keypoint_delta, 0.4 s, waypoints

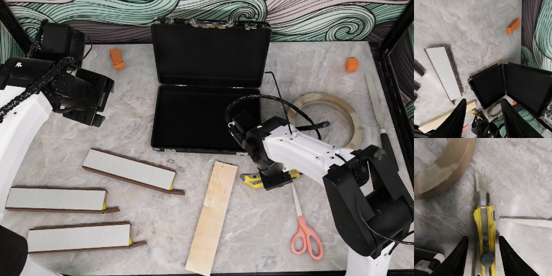R 184 822 305, 34 94 8, 22 0 -97, 49. L -224 626 398, 15 91 40, 32 -42 85, 55. Camera 840, 0 89 45, 100 0 0

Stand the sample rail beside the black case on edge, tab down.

R486423496477498541516502493 L500500500499502496502498504
